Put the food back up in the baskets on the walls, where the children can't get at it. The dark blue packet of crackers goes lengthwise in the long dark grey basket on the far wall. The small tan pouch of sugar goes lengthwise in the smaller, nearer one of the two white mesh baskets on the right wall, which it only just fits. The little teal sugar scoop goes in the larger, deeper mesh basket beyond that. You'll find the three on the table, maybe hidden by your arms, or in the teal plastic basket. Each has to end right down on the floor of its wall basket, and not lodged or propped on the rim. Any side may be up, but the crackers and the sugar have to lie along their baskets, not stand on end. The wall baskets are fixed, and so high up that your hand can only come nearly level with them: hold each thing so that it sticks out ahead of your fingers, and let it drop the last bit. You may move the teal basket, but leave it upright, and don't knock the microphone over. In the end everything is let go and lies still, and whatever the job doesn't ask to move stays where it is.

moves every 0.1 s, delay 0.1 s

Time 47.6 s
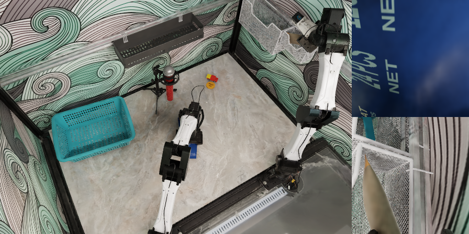C558 R632687462513558581569436534050 L515795396499600501600501495079

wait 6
R498499495
R496497490
R491494477
R487490465
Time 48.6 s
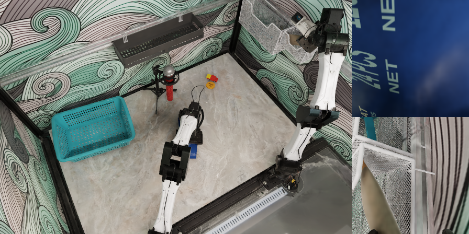C558 R632687462513558580569437535050 L515795396500600501600501495079

R486487459
R488487459
R492494468
R496502478497502500500
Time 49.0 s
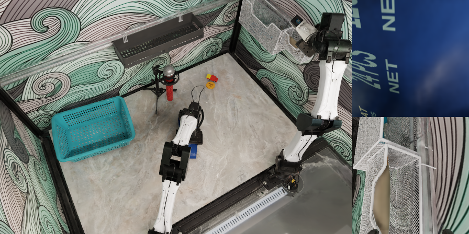C558 R627682452512555583569435533050 L515795396500600502600500495079

R499508488496502500500
R500509493496501500500
R501507494496501500500
R500504493
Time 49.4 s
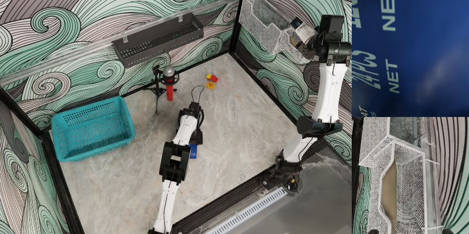C558 R626682449513556582569436533050 L515795396500600502600500495079

R500503493
R500503494
R500502495
R500501496
